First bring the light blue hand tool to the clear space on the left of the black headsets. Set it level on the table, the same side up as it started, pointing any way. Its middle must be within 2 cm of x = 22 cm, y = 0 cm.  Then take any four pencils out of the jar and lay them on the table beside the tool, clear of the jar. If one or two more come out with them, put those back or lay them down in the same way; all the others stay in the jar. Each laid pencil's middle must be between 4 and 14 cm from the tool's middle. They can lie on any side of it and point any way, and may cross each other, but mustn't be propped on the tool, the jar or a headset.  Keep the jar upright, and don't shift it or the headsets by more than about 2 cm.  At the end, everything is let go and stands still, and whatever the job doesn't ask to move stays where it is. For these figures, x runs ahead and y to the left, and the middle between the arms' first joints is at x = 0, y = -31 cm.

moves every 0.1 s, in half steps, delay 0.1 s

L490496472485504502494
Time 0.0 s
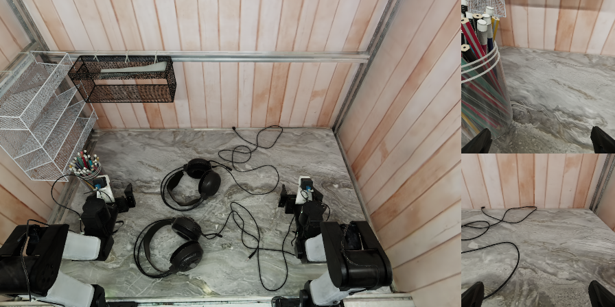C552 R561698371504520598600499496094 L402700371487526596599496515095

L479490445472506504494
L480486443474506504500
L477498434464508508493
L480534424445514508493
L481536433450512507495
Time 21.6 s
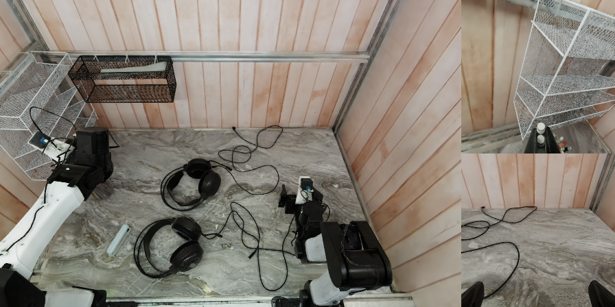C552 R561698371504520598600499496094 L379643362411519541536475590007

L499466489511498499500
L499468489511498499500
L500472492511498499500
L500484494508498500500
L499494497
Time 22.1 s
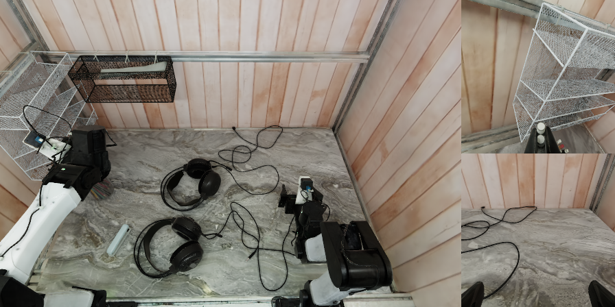C552 R561698371504520598600499496094 L379639361411518542536472589007

hold
hold
hold
hold
hold
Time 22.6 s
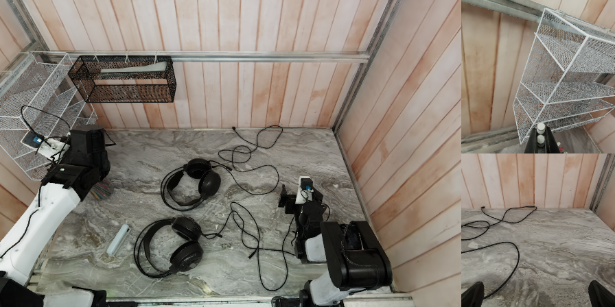C552 R561698371504520598600499496094 L378638361410517541535470589007

L499504502
L499506502
L499506502
L502506501
L502506501
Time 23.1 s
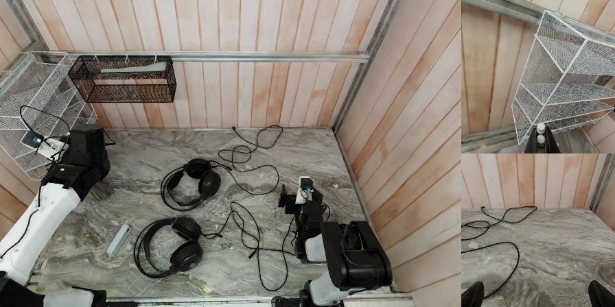C552 R561698371504520598600499496094 L378638361410517541535469589007

L502506501
L504514495482508498500
L508520488467516498500
L514524483455524496500
L517522480452530493500
L519520481450532491500
L521520481450534491500
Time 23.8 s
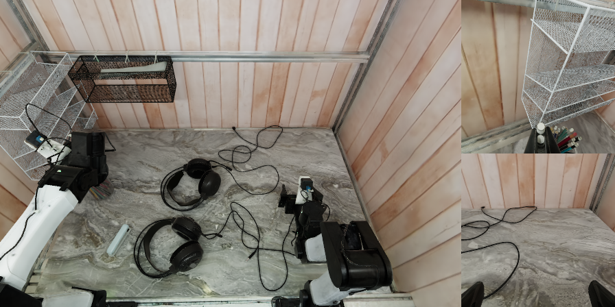C552 R561698371504520598600499496094 L379642358414525544542488590007

L522526484450534491500
L522532482449534490500
L522536484449534488500
L521538486451534489500
L519544485451534489500
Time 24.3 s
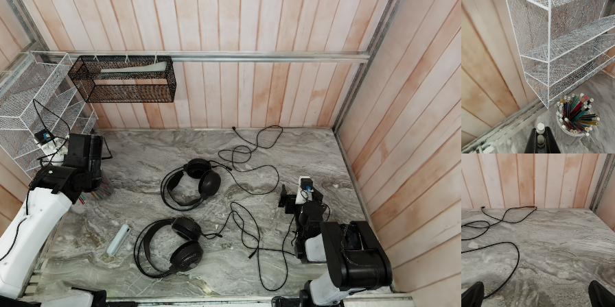C552 R561698371504520598600499496094 L383648356423543548557513581007

L519548485451532489500
L518558489451532489500
L519566491451532489500
L518578495449532488500
L520592496447532490500
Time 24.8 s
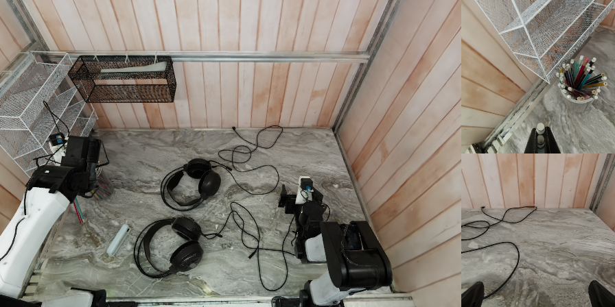C552 R561698371504520598600499496094 L385657353433559546571531563007

L520600498445532489500
L520598496447532490500
L520592498449530488500
L520590496449530488500
L518590495449530488500
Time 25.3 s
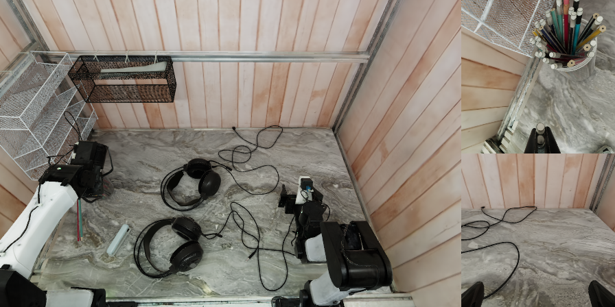C552 R561698371504520598600499496094 L387674353443574535581545537007

L519592493447530488500
L518592491447530488500
L518590491449530488500
L518590489449528488500
L519588487449528488500
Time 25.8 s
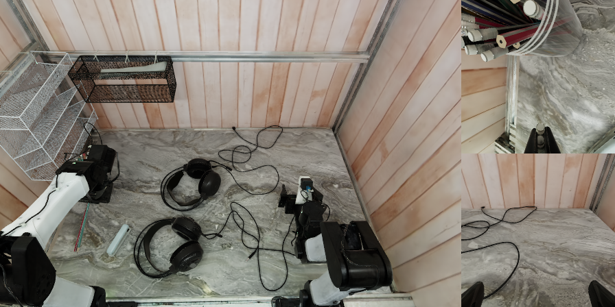C552 R561698371504520598600499496094 L389690353450584519587550507007

L519588487449528488500
L517586486447526488500
L515586486451524489500
L514578488457520489500
L513564492468516490500
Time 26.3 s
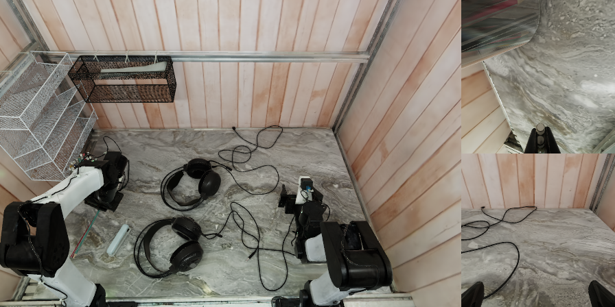C552 R561698371504520598600499496094 L392707352454589500587545477007

L510540495478510489500
L508532496486506491500
L508530496492502493500
L506532495494500494500
L505536491492498493500
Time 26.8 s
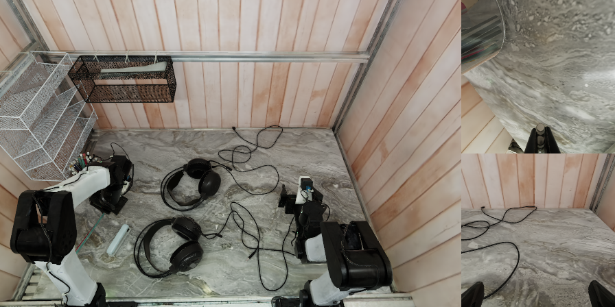C552 R561698371504520598600499496094 L392714352456589495585541467007

L506534487490498493500
L506532487492498493500
L506532487492498493500
L504532487492498493500
L506528487492496493500
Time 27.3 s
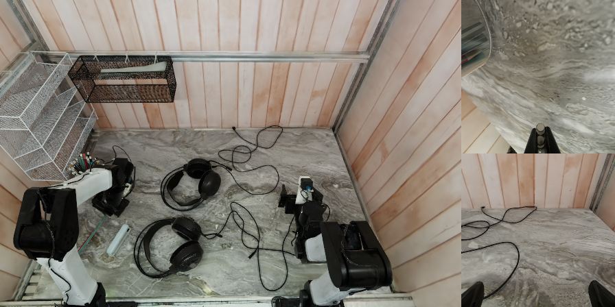C552 R561698371504520598600499496094 L393718353456590495585540466007

L504522487492496493500
L504516487492496493500
L505514485491496495500
L505514483491496495500
L503512482491496495500
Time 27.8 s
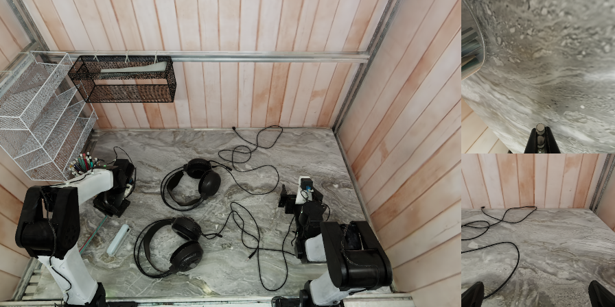C552 R561698371504520598600499496094 L393720353456590495585540465007

L503510484493496496500
L502506486493496496500
L501504490494498498500
L500502492
hold
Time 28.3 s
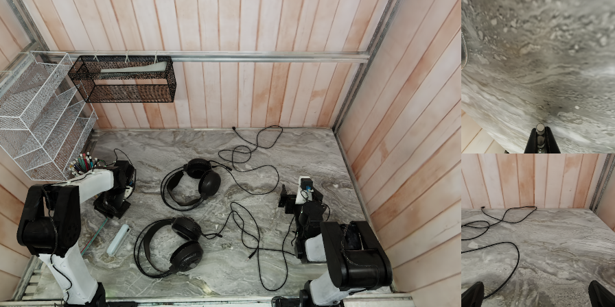C552 R561698371504520598600499496094 L393722351458590491586536464007

hold
hold
hold
L499498502
L499498502
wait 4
L499498502502500501523
L499498502502500501523
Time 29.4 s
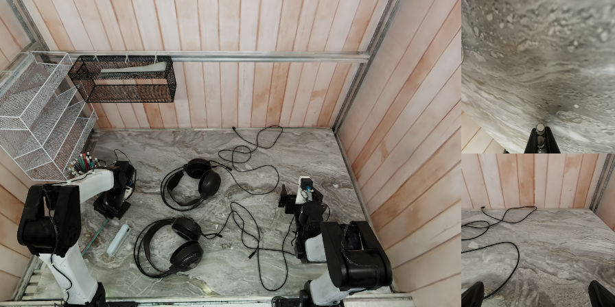C552 R561698371504520598600499496094 L393722351458590490586536465011

L499498502502500501514
hold
hold
hold
L511464499517492499500
L522430496532486499500
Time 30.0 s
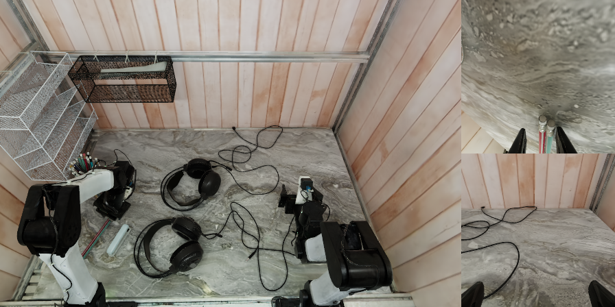C552 R561698371504520598600499496094 L393722351458590490586536465028

L521414498544480499500
L518416503551478499500
L510438503549476498500
L503456505547476498500
L498458514551476499500
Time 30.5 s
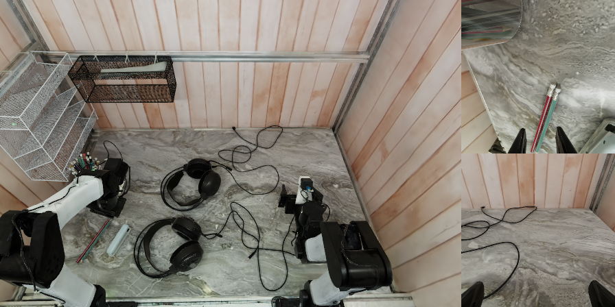C552 R561698371504520598600499496094 L395708349459591509590541486028

L495456522554476500500
L494452527556474501509
L492452531558474501509
L492452533558474501506
L492452533560476502500
